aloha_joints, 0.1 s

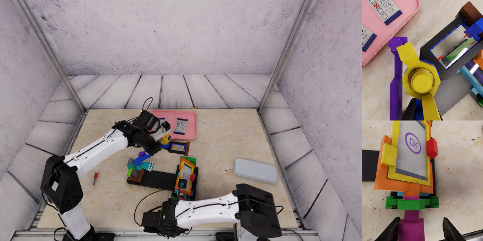R joints 86 92 59 -67 38 98, 123 -77 98, 61 -18 -77, -18 -98 8, 52. L joints -34 103 89 -50 7 13, 349 37 162, 29 -35 -89, -76 -65 1, 12. Camera -133 -67 892, 66 0 -75, 0 -100 0
[-0.598, 1.792, 1.546, -0.874, 0.121, 0.219, 0.13, 1.503, 1.607, 1.025, -1.167, 0.655, 1.702, 0.58]

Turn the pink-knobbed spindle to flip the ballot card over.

[-0.598, 1.792, 1.546, -0.874, 0.121, 0.219, 0.11, 1.483, 1.759, 1.184, -1.344, 0.599, 1.670, 0.58]
